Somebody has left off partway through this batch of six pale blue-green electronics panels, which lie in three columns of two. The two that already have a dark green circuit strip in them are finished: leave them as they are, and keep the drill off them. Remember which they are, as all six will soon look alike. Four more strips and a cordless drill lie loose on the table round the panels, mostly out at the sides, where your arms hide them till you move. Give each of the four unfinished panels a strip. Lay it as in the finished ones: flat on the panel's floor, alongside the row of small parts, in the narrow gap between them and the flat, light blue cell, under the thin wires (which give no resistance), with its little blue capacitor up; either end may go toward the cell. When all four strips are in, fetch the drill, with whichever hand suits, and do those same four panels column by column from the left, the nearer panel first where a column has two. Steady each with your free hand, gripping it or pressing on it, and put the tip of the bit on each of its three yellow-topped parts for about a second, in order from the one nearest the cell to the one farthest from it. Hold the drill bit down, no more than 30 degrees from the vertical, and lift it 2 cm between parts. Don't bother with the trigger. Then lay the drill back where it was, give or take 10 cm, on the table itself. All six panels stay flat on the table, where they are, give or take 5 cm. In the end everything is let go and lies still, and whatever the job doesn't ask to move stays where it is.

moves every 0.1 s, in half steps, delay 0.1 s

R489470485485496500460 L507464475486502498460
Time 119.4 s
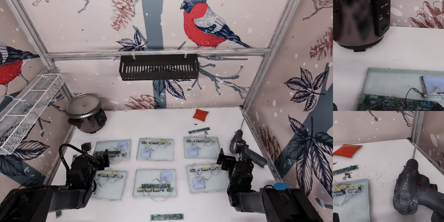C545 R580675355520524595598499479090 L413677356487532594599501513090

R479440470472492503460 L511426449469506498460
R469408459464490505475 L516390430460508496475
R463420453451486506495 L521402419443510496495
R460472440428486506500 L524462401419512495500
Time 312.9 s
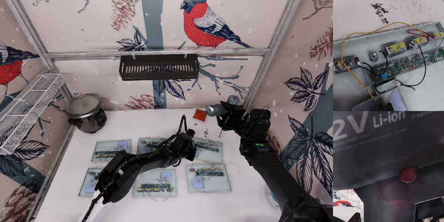C545 R557619377458507591473594481047 L538694369560563548576473441000

R423498472521478499490 L488518497496498507500
R420512467521478499490 L488518497496498507500
R444520475515484500490 L488518497496498507500
R459524483513488499490 L488518497496498507500
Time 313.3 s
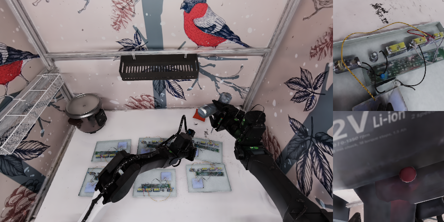C545 R544617372446499584475596485047 L538694369560563548576473441000

R472522489511492499490 L488518497496498507500
R473524491510494501490 L488518497496498507500
R479526493508496500490 L488516497496498507500
R488532499502500499490 L488518497496498507500
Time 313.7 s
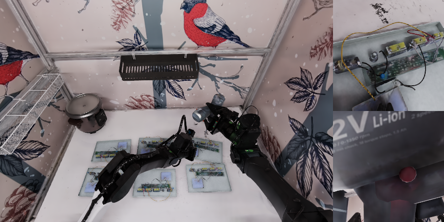C545 R539617370442496582476596487047 L538694369560563548576473441000

R497538505498502499490 L488518497496498507500
R502542509 L488518497496498507500
R503548511494504498490 L488518497496498507500
R503554513492504498490 L488518497496498507500
R502558515490502497490 L488518497496498507500
R502560515490502497490 L488518497496498507500
R502560515490504497490 L488518497496498507500
R502560515490504497490 L488518497496498507500
R502560515490504497490 L488518497496498507500
R502560515490504497490 L488518497496498507500
R502560515490504497490 L488518497496498507500
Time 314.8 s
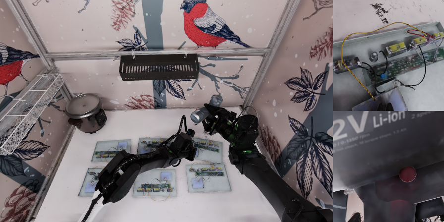C545 R538618370441496581476596487047 L538694369560563548576473441000

R502552515490502497490 L488518497496498507500
R503534511 L488518497496498507500
R503504505 L488518497496498507500
R502482501510502501490 L488518497496498507500
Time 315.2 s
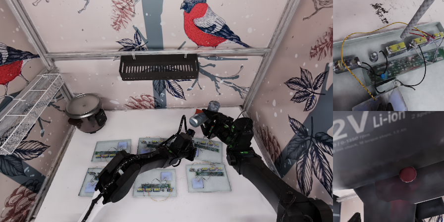C545 R538629372442505581477595478047 L538694369560563548576473441000

R502472499512502501490 L488518497496498507500
R501472498512500501490 L488518497496498507500
R501472498512500501490 L488516497496498507500
R499472498512500501490 L488518497496498507500
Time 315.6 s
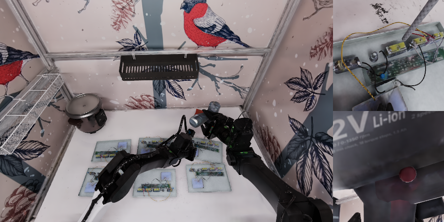C545 R539629372443505582477595478047 L538694369560563548576473441000

R499472498512500501490 L488518497496498507500
R499482504508500502490 L488518497496498507500
R499492510506500502490 L488516497496498507500
R499502512504500501490 L488518497496498507500
R500510516502500501490 L488518497496498507500
R499516518500500500490 L488518497496498507500
R500514516500500500490 L488518497496498507500
R499510512498500499490 L488516497496498507500
R500508508498500501490 L488518497496498507500
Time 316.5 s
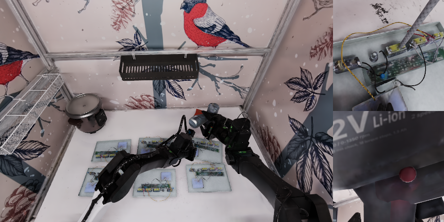C545 R538632373443508582477594475047 L538694369560563548576473441000

R500512506496500501490 L488518497496498507500
R500516506494500500490 L488518497496498507500
R500516506 L488518497496498507500
R500512506 L488518497496498507500
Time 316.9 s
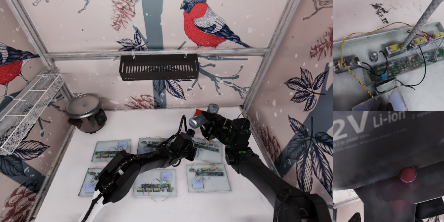C545 R538633373443509581478594474047 L538694369560563548576473441000

R500510508 L488518497496498507500
R500510508 L488518497496498507500
R500510508 L488518497496498507500
R500510508 L488518497496498507500
R500510508 L488518497496498507500
R500510506 L488518497496498507500
R500508506 L488516497496498507500
R500506506 L488518497496498507500
R500506506 L489518495496498507500
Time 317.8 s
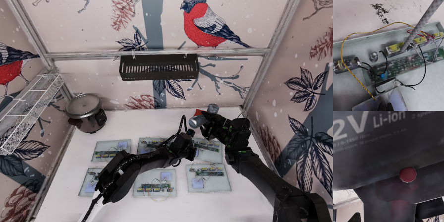C545 R538633374443509581477594474047 L538694369560563549576473441000

R501504502500500500490 L489518495494498507500
R502466486512500501490 L489518495494498507500
R503426472524500502490 L489518495494498507500
R505388458536500503490 L489518495494498507500
R506350444548500504490 L489518495494498507500
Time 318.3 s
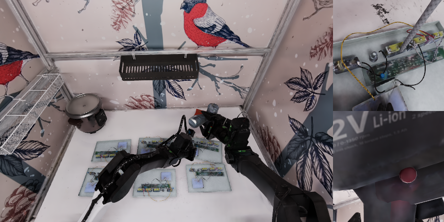C545 R538633374443509581477594474047 L538694369560563549576473441000

R506354446547500504490 L489518495494498507500
R506376454542500505490 L489518495494498507500
R505406466532500502490 L489518495494498507500
R530426464529508501490 L489518495494498507500
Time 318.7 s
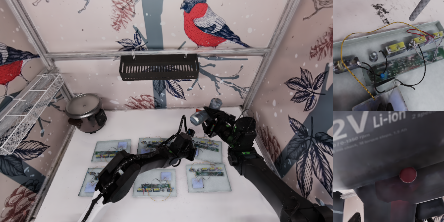C545 R539622370443498582476596485047 L538694369560563549576473441000

R554430458527514501490 L489518495494498507500
R553430456527514501490 L489518495494498507500
R546450467520512501490 L489518495494498507500
R526472480515506500490 L489518495494498507500
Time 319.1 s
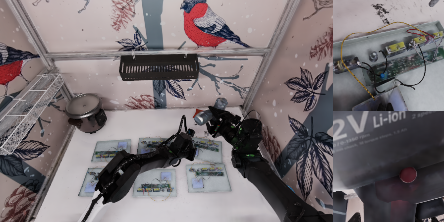C545 R545619369447496585475596489047 L538694369560563549576473441000

R516492488508504500490 L489518495494498507500
R509500490504502499490 L489518495494498507500
R506500493504502501490 L489518495494498507500
R503500497 L489518495494498507500
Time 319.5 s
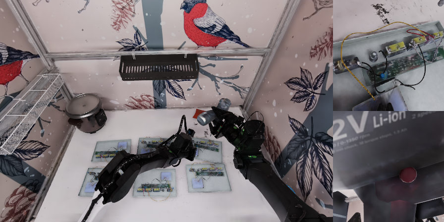C545 R546621369448497586475596488047 L538694369560563549576473441000

R503504497502500501490 L489518495494498507500
R503504497 L489518495494498507500
R503500495502500501490 L489518495496500507500
R503500495 L489518495494498507500
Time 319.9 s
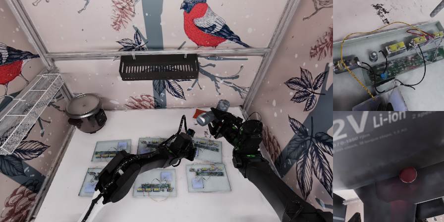C545 R546624370448500586475596485047 L538694369560563549576473441000

R504496493 L489518495494498507500
R504492493 L489516495494498507500
R504488491506502500490 L489518495494498507500
R505484489506502500490 L489518495494498507500
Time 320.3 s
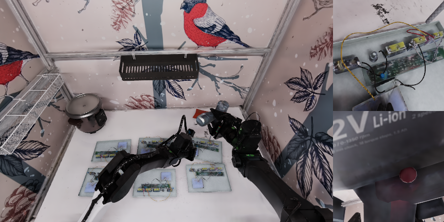C545 R546626371448501586475596484047 L538694369560563549576473441000

R503482488508502500490 L489518495494498507500
R505482487508500500490 L489518495494498507500
R503484488508500500490 L489518495494498507500
R503480488508500500490 L489518495494498507500
R503472490510502501490 L489518495494498507500
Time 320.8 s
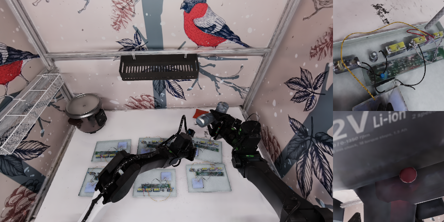C545 R546628371448503586475595482047 L538694369560563549576473441000

R503468490510502501490 L489518495494498507500
R502470492510500501490 L489518495494498507500
R501478496508500500490 L489518495494498507500
R502488501 L489518495494498507500
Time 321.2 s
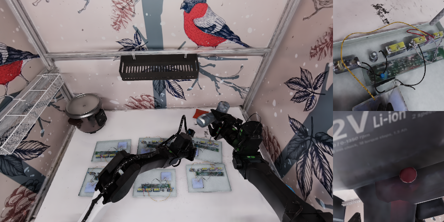C545 R546625369448500586475596485047 L538694369560563549576473441000

R501492502 L489518495494498507500
R499492502 L489518495494498507500
R501508511500500500490 L489518495494498507500
R502522517496500501490 L489518495496498507500
R501528521494502500490 L489518495494498507500
R500538525492502500490 L489518495494498507500
R500540525492500500490 L489518495494498507500
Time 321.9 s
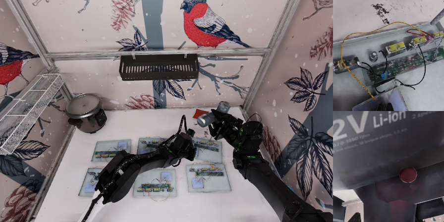C545 R547627370449502586475595483047 L538694369560563549576473441000

R500536523492500500490 L489518495494498507500
R499530520 L489518495494498507500
R500526516494500500490 L489518495494498507500
R499526512492500500490 L489518495494498507500
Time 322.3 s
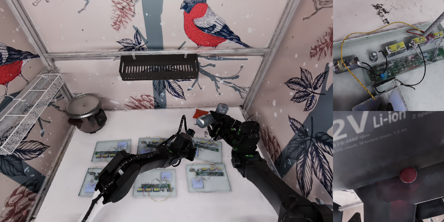C545 R547631372449505586475595480047 L538694369560563549576473441000

R499528510492500500490 L489518495494498507500
R499528510490500499490 L489518495494498507500
R499526510492500500490 L489518495494498507500
R499522510494500500490 L489518495494498507500
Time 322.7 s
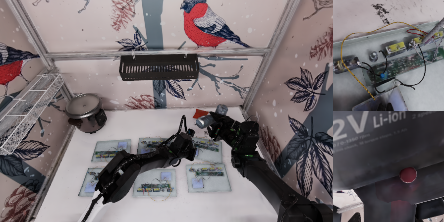C545 R547632372449508586475594477047 L538694369560563549576473441000

R499518512 L489518495494498507500
R499516512 L489518495494498507500
R499516512 L489518495494498507500
R499514512 L489518495494498507500
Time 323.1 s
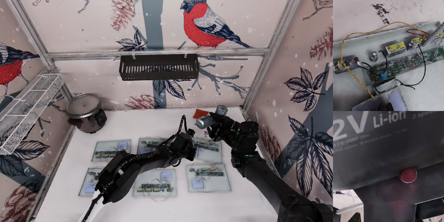C545 R547633372449509585475594476047 L538694369560563549576473441000

R499510510 L489518495494498507500
R500500506 L489518495494498507500
R499490502 L489518495494498507500
R499490502 L489518495494498507500
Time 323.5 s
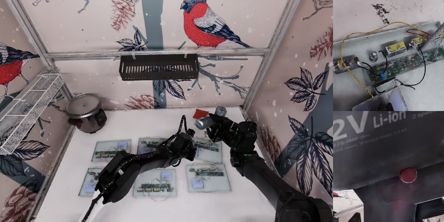C545 R547636373449511585476593474047 L538694369560563549576473441000

R499476502 L489518495494498507500
R499462502 L489518495494498507500
R500448500 L489518495494498507500
R500436500 L489516495496498507500
R499440496508500500490 L489518495494498507500
R500446494510500501490 L489518495494498507500
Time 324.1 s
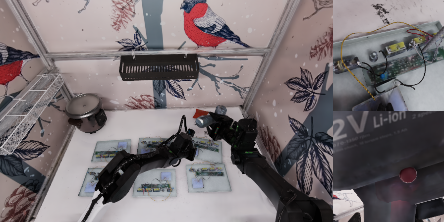C545 R547634374449513585476593471047 L538694369560563549576473441000

R498438483520500501490 L489518495494498507500
R498424475531500500490 L489518495494498507500
R498408467543498501490 L489518495494498507500
R498396458553498502490 L489518495494498507500
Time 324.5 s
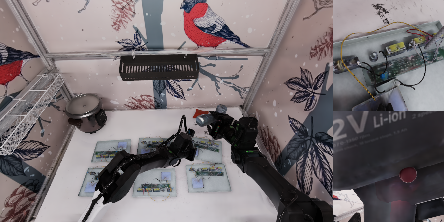C545 R547632374450511586475593474047 L538694369560563549576473441000

R497408462548498500490 L489518495494498507500
R495422470537498501490 L489518495494498507500
R497446479525498500490 L489518495494498507500
R496464482516498500490 L489518495494498507500
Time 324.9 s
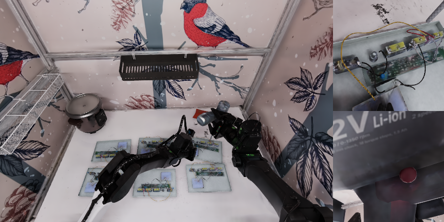C545 R547626372450500586475596485047 L538694369560563549576473441000

R498476485510498501490 L489518495494498507500
R496476484510498501490 L489518495494498507500
R497482487508498500490 L489518495494498507500
R497488489506498500490 L489518495494498507500
R496494491502498501490 L489518495494498507500
R496498491 L489518495494498507500
R496498491 L489518495494498507500
R496496491 L489518495494498507500
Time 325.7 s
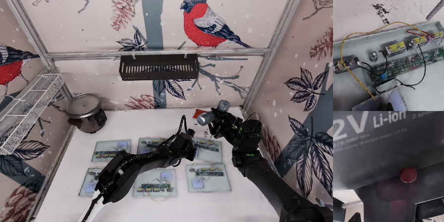C545 R547626372450501586475596485047 L538694369560563549576473441000

R496496491 L489518495494498507500
R496496491 L489518495494498507500
R498496491 L489518495494500507500
R498494493 L489518495494498507500
R498488493 L489518495494498507500
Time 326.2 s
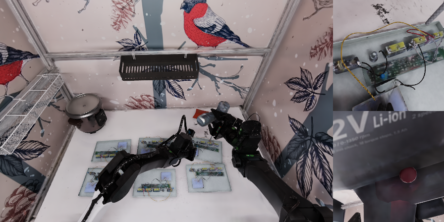C545 R547628372450502586475595483047 L538694369560563549576473441000

R498482493 L489516495494498507500
R499482496506498500490 L489518495494498507500
R499482496506498500490 L489518495494498507500
R499482496506500500490 L489518495494498507500
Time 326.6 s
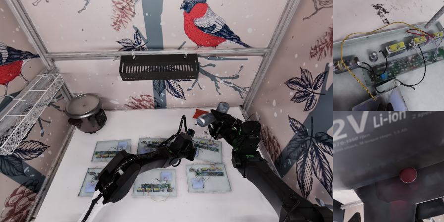C545 R547628371449502586475595483047 L538694369560563549576473441000

R499484498 L489518495494498507500
R501486498 L489518495494498507500
R502490501 L489518495494498507500
R503492503 L489518495494498507500
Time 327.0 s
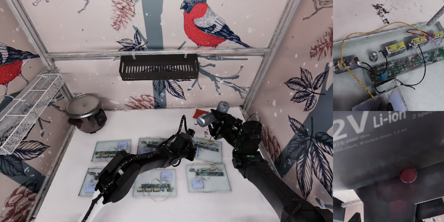C545 R547626371449501586475596484047 L538694369560563549576473441000

R503494503 L489516495496498507500
R503492503 L489518495494500507500
R501508504500502500490 L489518495494498507500
R498520506496500499490 L489518495494498507500
R498522506 L489518495494498507500
R502530509494502500490 L489518495494498507500
R501536513492502500490 L489518495494498507500
R502538515492502500490 L489518495494498507500
R502540517492502500490 L489518495494498507500
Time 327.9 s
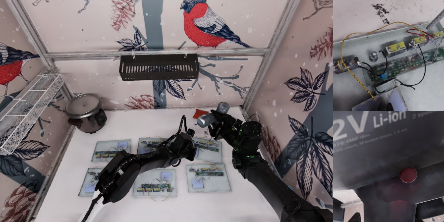C545 R547627371449502586475595483047 L538694369560563549576473441000

R502538517492502500490 L489518495494498507500
R502538517492502500490 L489518495494498507500
R502534515492502500490 L489518495494498507500
R501536513490502499490 L489518495494500507500
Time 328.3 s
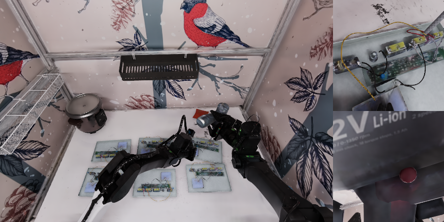C545 R547629371449503586475595482047 L538694369560563549576473441000

R501542513487502501490 L489518495494498507500
R501542513488502499490 L489518495494498507500
R501538513490500499490 L489518495494498507500
R501534513492500500490 L489518495494498507500
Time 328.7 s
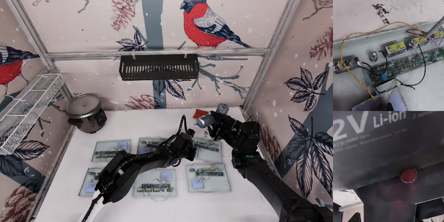C545 R547630371449505586475595479047 L538694369560563549576473441000

R501532513494500500490 L489518495494498507500
R499530512494500500490 L489516495496498507500
R499530512494500500490 L489518495494500507500
R499524510 L489518495494498507500
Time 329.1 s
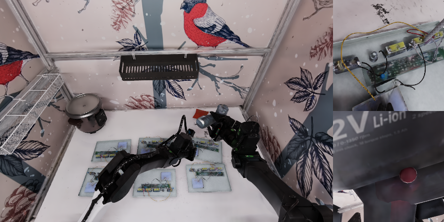C545 R547633372449507586475594477047 L538694369560563549576473441000

R501512504 L489518495494498507500
R501508502 L489518495494498507500
R499508502 L489518495494498507500
R499506504 L489518495494500507500
R499504504 L489518495494498507500
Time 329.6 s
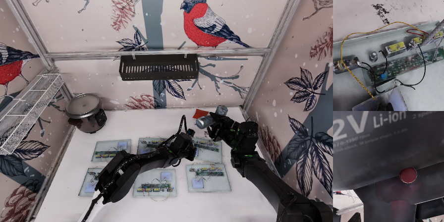C545 R547633372449508586475594477047 L538694369560563549576473441000

R501504502 L489518495494500507500
R501502502502500501490 L489518493494500507500
R500472492510500501490 L489516493494500507500
R499442481521500499490 L489518493494500507500
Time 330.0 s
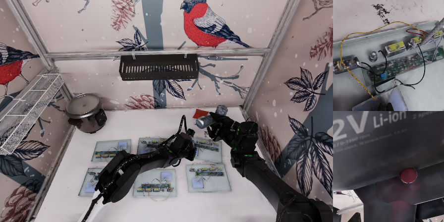C545 R547633373449507586475594477047 L538694369560563549576473441000

R499414471531500500490 L489518493494500507500
R501386463539500500490 L489518493494500507500
R525380461539506500490 L489518493494500507500
R543378462540512498490 L489518493494500507500
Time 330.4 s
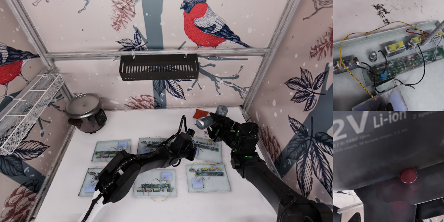C545 R547631371449505586475595479047 L538694369560563549576473441000

R551388464538514497490 L489518493494500507500
R547404471532512498490 L489518493494500507500
R526432480523506498490 L489518493494500507500
R510448486519502499490 L489518493494500507500
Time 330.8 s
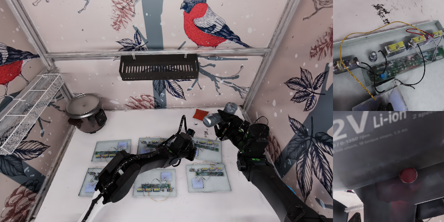C545 R555626369456500590474596487047 L538694369560563549576473441000

R501456488515500498490 L489518493494500507500
R501460490515500498490 L489518493494500507500
R500462492513500499490 L489518493494500507500
R502468494511500499490 L489518493494500507500
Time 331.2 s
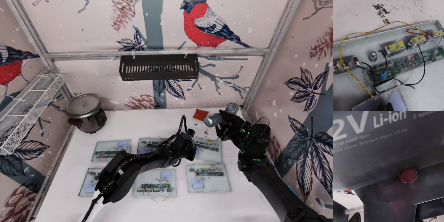C545 R555626369456501590474596486047 L538694369560563549576473441000

R503472497509500498490 L489518493494500507500
R502474499509500498490 L489518493494500507500
R502474499509500498490 L489518493494500507500
R503472497509500498490 L489518493494500507500
R502468494511500499490 L489518493494500507500
R502464494511500499490 L489518493494500507500
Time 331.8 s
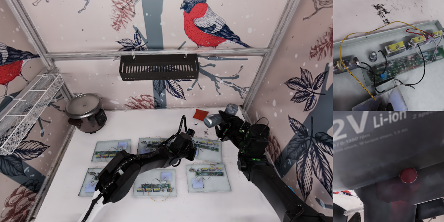C545 R555628370456502590474595485047 L538694369560563549576473441000

R502464494513500499490 L489518493494500507500
R502464494513500499490 L489518493494500507500
R502464494513500499490 L489518493494500507500
R502464494513500499490 L489518493494500507500
R500464494513500499490 L489518493494500507500
R500464494511500499490 L489518493494500507500
R500466494511500499490 L489518493494500507500
R500466494511500499490 L489518493494500507500
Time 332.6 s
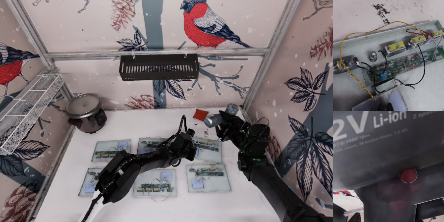C545 R555627370456502590474595485047 L538694369560563549576473441000

R499468496511500499490 L489518493494500507500
R499474498509500498490 L489518493494500507500
R499480502509500498490 L489518493494500507500
R499484502506500500490 L489518493494500507500
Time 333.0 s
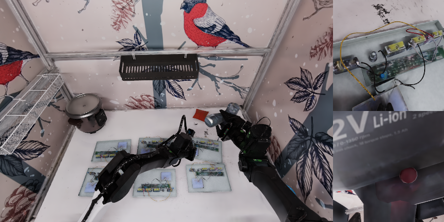C545 R555625369456500590474596487047 L538694369560563549576473441000

R499486502506500500490 L489518493494500507500
R499488502506500500490 L489518493494500507500
R499490502 L489518493494500507500
R499490502 L489518493494500507500
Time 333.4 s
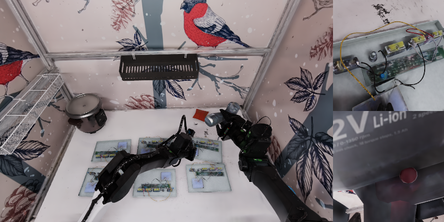C545 R555624369456500590474596488047 L538694369560563549576473441000

R499490502 L489518493494500507500
R499490502 L489518493494500507500
R499492502 L489518493494500507500
R499492502 L489516493494500507500
R499492502 L489518493494500507500
R501492502 L489518493494500507500
R501508511500500500490 L489518493494500507500
R501522519496500501490 L489518495494500507500
R500530523494500500490 L491516494494500507500
R500536523492500500490 L489518493494500507500
R501532519494500500490 L489518493494500507500
R502524515496500501490 L489518493494500507500
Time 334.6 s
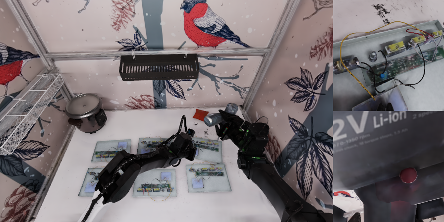C545 R556629372456504590474595483047 L538694369560563549576473441000

R503520513 L489518493494500507500
R499514510498500499490 L489518493494500507500
R500510508 L489518493494500507500
R500510506498500499490 L489518493494500507500
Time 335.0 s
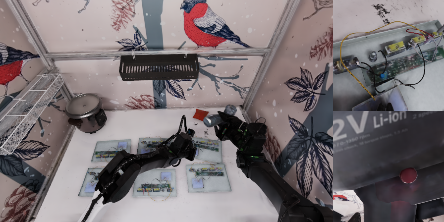C545 R556632373456506590473594480047 L538694369560563549576473441000

R500516506496500501490 L489518493494500507500
R500520506494500500490 L489518493494500507500
R501520504494500500490 L489518493494500507500
R501518504 L489518493494500507500
R499518504 L489518493494500507500
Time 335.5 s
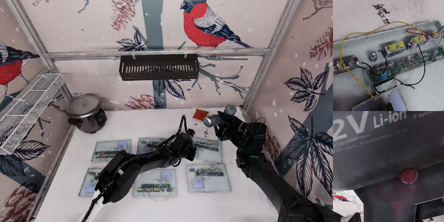C545 R556632373456507590473594480047 L538694369560563549576473441000

R499518504 L489518493494500507500
R499518504 L489518493494500507500
R501518504 L489518493494500507500
R501518504 L489518493494500507500
R501518504 L489518493494500507500
R499518502 L489518493494500507500
R499518502 L489518493494500507500
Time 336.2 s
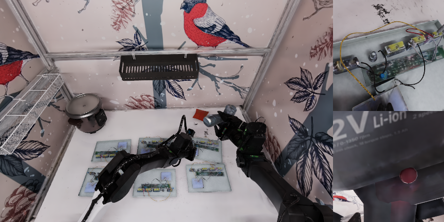C545 R556632373456507590473594480047 L538694369560563549576473441000

R499518502 L489518493494500507500
R500516500 L489518493494500507500
R500514500 L489518493494500507500
R500512500498500501490 L489518493494500507500
R500512500 L489518493494500507500
R500482500500500500490 L489518493494500507500
